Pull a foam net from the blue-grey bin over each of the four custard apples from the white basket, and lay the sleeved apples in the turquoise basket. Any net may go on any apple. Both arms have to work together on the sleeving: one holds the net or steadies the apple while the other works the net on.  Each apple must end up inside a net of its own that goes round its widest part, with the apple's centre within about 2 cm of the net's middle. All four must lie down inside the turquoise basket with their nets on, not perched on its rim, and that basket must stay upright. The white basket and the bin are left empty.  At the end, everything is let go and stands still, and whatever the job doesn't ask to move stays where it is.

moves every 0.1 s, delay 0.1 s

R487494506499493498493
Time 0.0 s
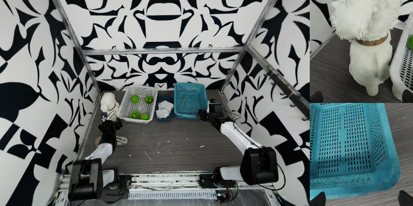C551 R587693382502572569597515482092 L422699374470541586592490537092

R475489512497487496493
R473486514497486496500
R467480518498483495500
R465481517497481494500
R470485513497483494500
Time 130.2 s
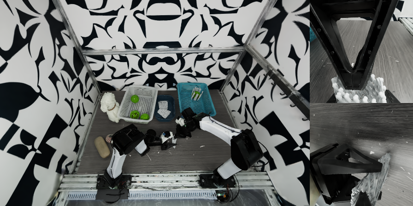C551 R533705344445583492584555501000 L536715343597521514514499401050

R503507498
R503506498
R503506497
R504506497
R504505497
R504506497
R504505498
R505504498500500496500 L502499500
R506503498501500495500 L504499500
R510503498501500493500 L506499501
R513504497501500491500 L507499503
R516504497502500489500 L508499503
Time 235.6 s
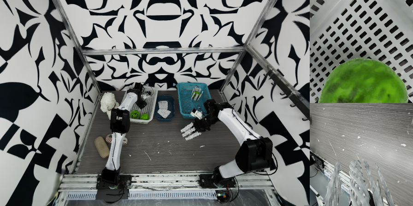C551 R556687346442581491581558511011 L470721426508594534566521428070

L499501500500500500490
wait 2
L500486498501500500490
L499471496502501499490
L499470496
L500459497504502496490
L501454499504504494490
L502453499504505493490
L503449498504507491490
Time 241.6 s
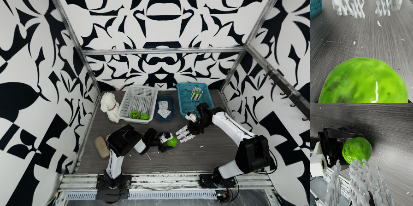C551 R549695345443581491581558511011 L532723343592537514516500401070

R492508498 L505502500
R494506499 L503502499
R496504499 L501502499
R497503499 L500502499
R498503498 L500502499
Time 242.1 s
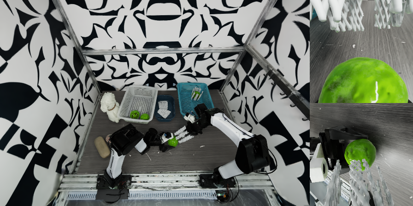C551 R547696345443581491581558511011 L533723343592536513514500401070

R498503498 L499502499
R498503497 L499502499
R499502498 L499502499
L499502499
L499502499
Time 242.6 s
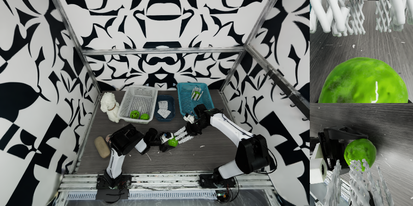C551 R547697345443582491581558511011 L533723343593536513514500401070

L499502499
L499502499
L499502499
L499502499
L499502499
R497503502505493501507
R494506505509487501507
R492509507513482502505
R491512510515479502500
R491514509514480502500
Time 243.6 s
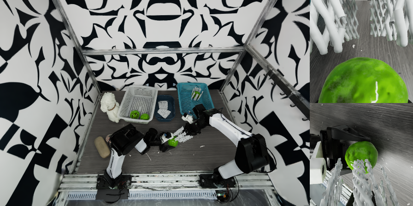C551 R545698346443582491578557526018 L533723343593536513514500401070

R491514507512482501500
R493511505509487501500
R495509504501498500500
R497509503494508499500
R498510501488516499500
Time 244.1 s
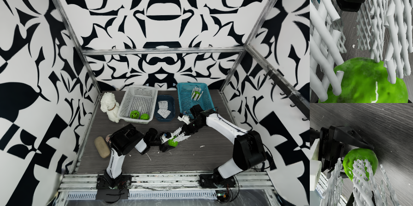C551 R542702347443582492574556539018 L533723343593536513514500401070

R498510500485520498500
R498510500483523498500
R498509500482524498500
R498510499481524498500
R498511498481524498500
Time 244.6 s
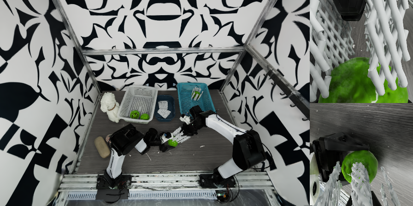C551 R542704347443581492581558505018 L533723343593536513514500401070

R498510498486518498500
R498508498490511499500
R498507498494505499500
R499505499496503499500
R499505499497501499500
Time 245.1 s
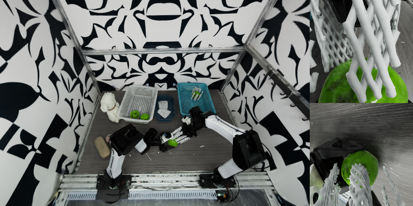C551 R542705347442581492582557490018 L533723343593535513514500401070

R499505499
R499505499
R500503499
R500502499
hold
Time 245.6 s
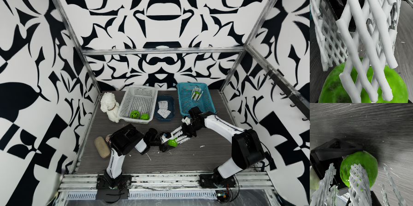C551 R542706347443582491582556488018 L533723343593536513514500401070

hold
R500500500504494501500
R500500499508488501500
R499500499512483502500
R499500499514480502500
R499499499515479502500
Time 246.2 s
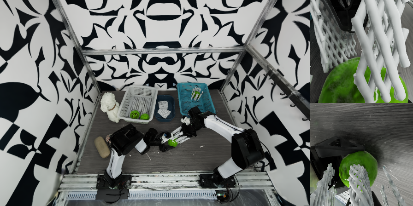C551 R541706347443582491582557502018 L533723343593536513514500401070

R499500500516478502500
R498500500516478502500
R498500501517477502500
R498500501517477502500
R498500502517477503500
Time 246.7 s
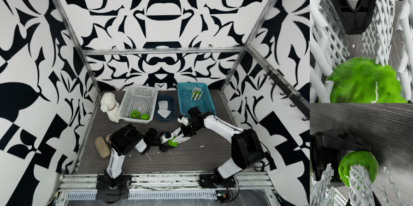C551 R540706346443582490576557531018 L533723343593536513514500401070

R498499502517477503500
R498499502517477503500
R498499502513483502500
R498499502509489502500
R499499502506494501500
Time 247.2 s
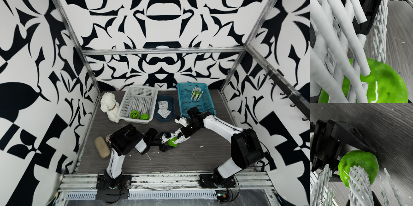C551 R540706346443582490565552555018 L533723343593536513514500401070

R499499502504496501500
R499499502503497501500
R499499502503497501500
R499499502502498501500
R499499502
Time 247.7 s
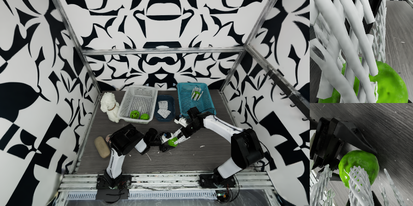C551 R540706346443582490563551558018 L533723343593536513514500401070

R499499502
R499499502
R499499502
R499499502
R500499502
R501500502499502504500
R503501501497504508500
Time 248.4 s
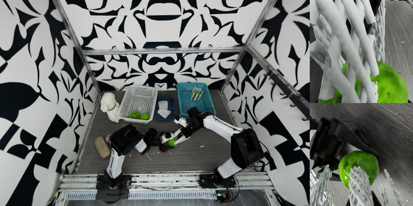C551 R540706346442581490562551559018 L533723343593536513514500401070

R504502501494506510500
R505503499491508511500
R503502498492507507500
R502501497494505505500
R501500497496503502500
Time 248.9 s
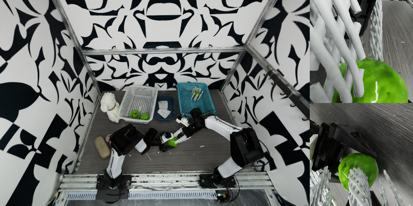C551 R540707347435575490560559553018 L533723343593536513514500401070

R501500496496503502500
R501500496496503502500
R502500496496503501500
R501499496496502501500
R501499496497501500500
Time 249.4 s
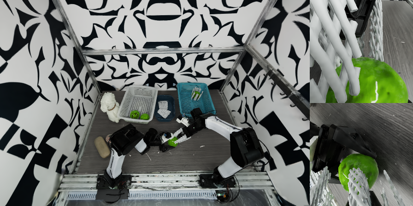C551 R541707347434574490561561551018 L533723343593536513514500401070

R501499496
R501499497
R501499497
R500499498
hold
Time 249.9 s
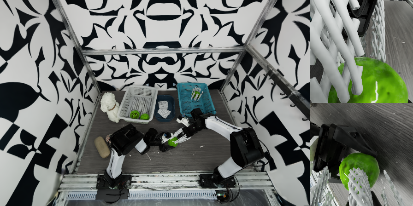C551 R541707347434574489561562550018 L533723343593536513514500401070

hold
hold
R501500499495505500515
R501500499490511499515
R501500500487516498509
R500500501485518498500
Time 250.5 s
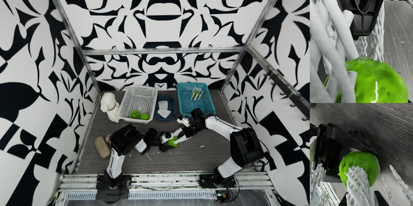C551 R541708346434574489565564540032 L533723343593536513514500401070

R500499501484519498500
R500499501484520498500
R500499501484520498500
R500499501484520498500
R499499502484520498500
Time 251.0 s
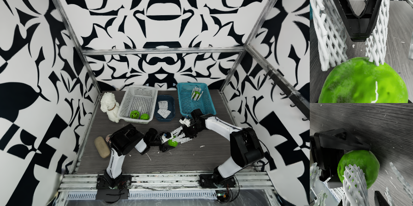C551 R542709345434574488574567509033 L533723343593536513514500401070

R499499502484520498500
R499498502484520498500
R499499502484520498500
R499499502484520498500
R499499502484520498500
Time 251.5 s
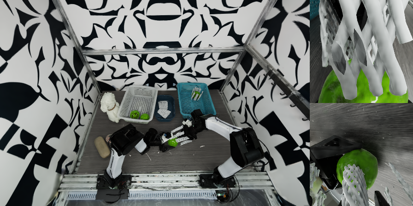C551 R542709345434574488575562477033 L533723343593536513514500401070

R499499502484521498500
R499498502485521498500
R498498502490515499500
R498497504496509500500
R498497505500504500500
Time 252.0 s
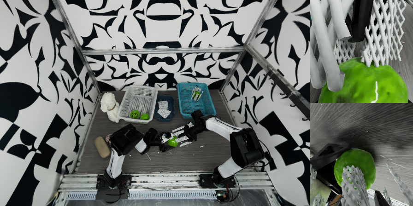C551 R543710344434574487568552449033 L533723343593536513514500401070

R498496506
R498496506503501500500
R498496506504500501500
R498497506504500501500
R498497505504500500500
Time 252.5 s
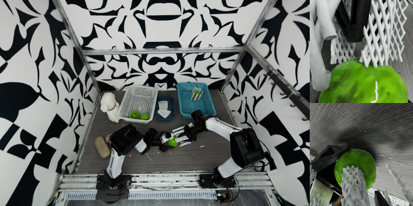C551 R542710344433574489567553449033 L533723343593536513514500401070

R499498503
R499499502
R500500500
hold
hold
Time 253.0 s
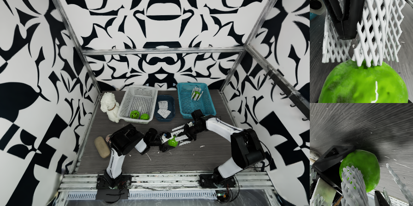C551 R542709345433574490567554450033 L533723343593536513514500401070

hold
hold
hold
hold
R507493501 L500500500500500500519
R513486502 L500500500500500500519
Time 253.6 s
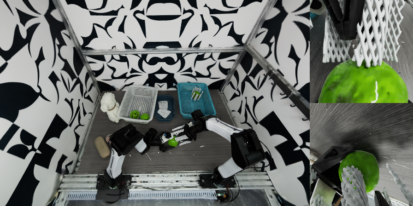C551 R542709345434574490568554450033 L533724343592536513514499401074

R518479503 L501499501500500499513
R521474505 L505488505504500496500
R514473501504495495500 L498486504504499496500
R506475496505491490500 L490483503504499496500
R497481493507488484500 L479479501504500496500
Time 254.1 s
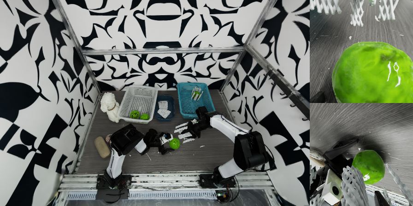C551 R547699347438578492572552454033 L530726341591540512514496401087

R491487491509487481500 L471475499503500496500
R489495492508488479500 L465467501504500495500
R491498497508490479500 L466460501506502493500
R497500502506495484500 L478464501507503493500
R498503505505496485500 L483460500507504492500
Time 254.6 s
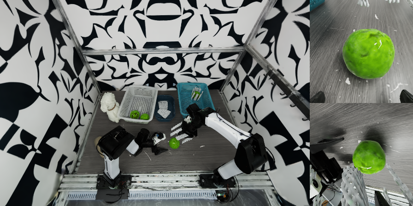C551 R540695343455589492587541473033 L518719341591538514518495402087

R497507505505496484500 L485457498506504491500
R495506504504496487500 L486458499506503492500
R498505505502498491500 L490455501507503491500
R503505506500501494500 L494459500506503492500
R503505506499502496500 L494461500505503492500
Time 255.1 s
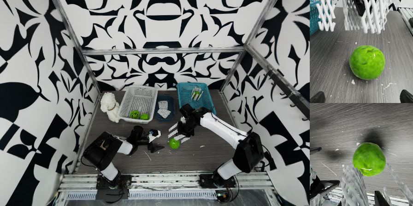C551 R538696343467594495593532480033 L513708340594532514516496401087

R502504505499501497500 L495465501505502492500
R501503505 L498468502504502493500
R501503504 L500470503504501493500
R501502502 L501470504505501493500
L502469505506501493500
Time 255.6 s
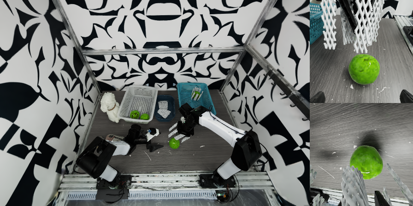C551 R539697344469595494593529479033 L512702339595528512515494401087

L502469506507501493500
L503468506507501493500
L503466507507501493500
L503466507508500493500
L503469507508501493500
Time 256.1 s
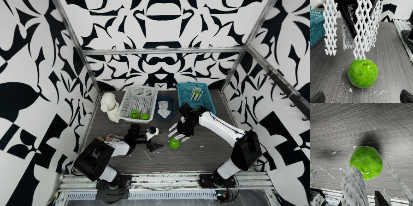C551 R539697344469595495593529479033 L513699339596526512515493401087

L502473506508501494500
L502475506508501495500
L502475506508501495500
L502475507508501495500
L502474507508501494500
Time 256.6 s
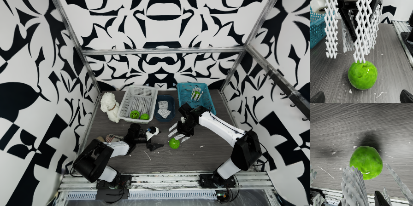C551 R539697344469595495593529479033 L513698339596526512514493401087

L502478506508500495500
L501486504505500497500
L500492502503500498500
L500496502
L500498501
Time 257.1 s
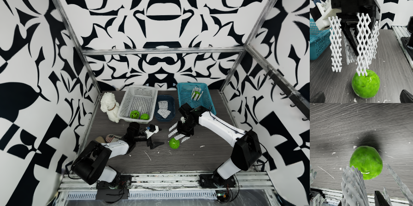C551 R539697344469595495593529479033 L513692341597521513513499401087

hold
hold
hold
hold
L500501500500499500460
L500501500500499500460
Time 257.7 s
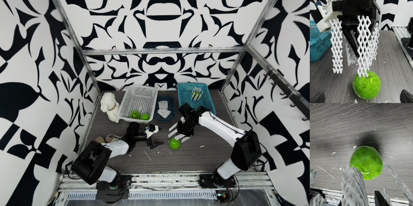C551 R539697344469595495593529479033 L513692341597520513513499401058

L500502500500500500469
L500502500500500501490
L499503500499500501495
L499503500
L500503500
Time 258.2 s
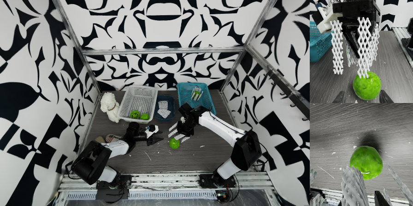C551 R539697344469595495593529479033 L513692341597520513514500401038

L500503500
L500503500
L500502500
L508502501
L517503502
L523503504
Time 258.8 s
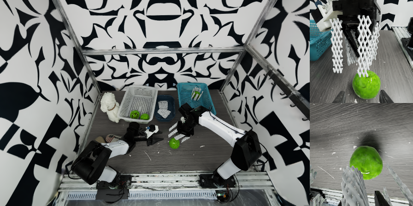C551 R539697344469595495593529479033 L514693341597521513514498401038

L523503505
L519500506502498499500
L513497506502497498500
L511497505502498498500
L511497505501498498500
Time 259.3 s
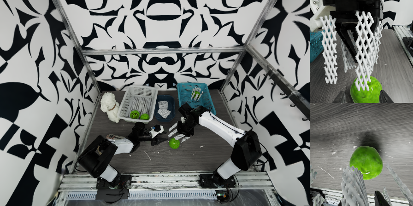C551 R539697344469595495593529479033 L521694342597522513513498401038

L512497504
L513498503
L513498503
L512499504
L508498503
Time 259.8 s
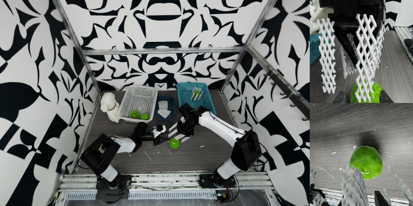C551 R539697344469595495593529479033 L524695342597522513514498401038

L505497503
L504497502
L504497501
L504497501
L503498501
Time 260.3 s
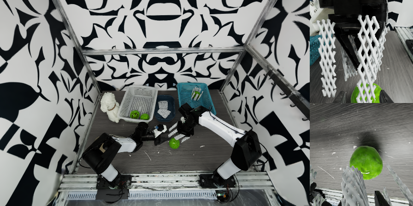C551 R539697344469595495593529479033 L525694343597521514514498401038

L502499501
hold
hold
L500500500500500500495
L500501500500500500495
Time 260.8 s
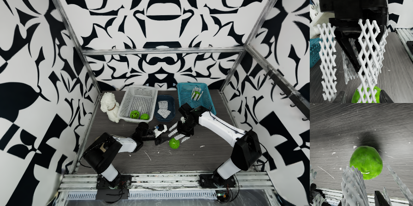C551 R539697344469595495593529479033 L526694343597520514515499401035

L500501500500500501490
L500501500500500501490
L500500500500500501490
L499501499500500501490
L499501500500500501490
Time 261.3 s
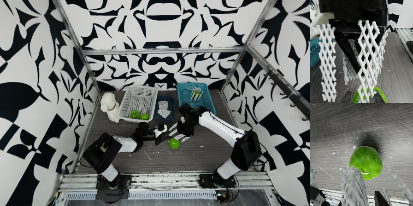C551 R539697344469595495593529479033 L526694343597520514514499401019

L499501500500500500490
L499500500500500500492
L499500501500500500493
L499500501500499500493
L499500500500500500495
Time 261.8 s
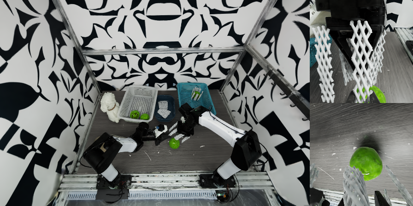C551 R539697344469595495593529479033 L526694343597521513514499401014

L500500500500500500505
hold
hold
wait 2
R499494500500500500486
R499488500500500500486
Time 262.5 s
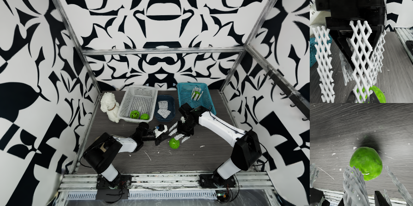C551 R539697345469595495593530479027 L526694343597521513514499401014

R499483500500500500492
R501482498
R500482496
R499481496
R498481496
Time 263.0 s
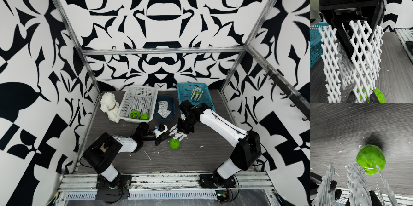C551 R538689345468595496593531479020 L526694343597520513514499401014

R497482496
R497485496
R497485497
R497485498
R497484499
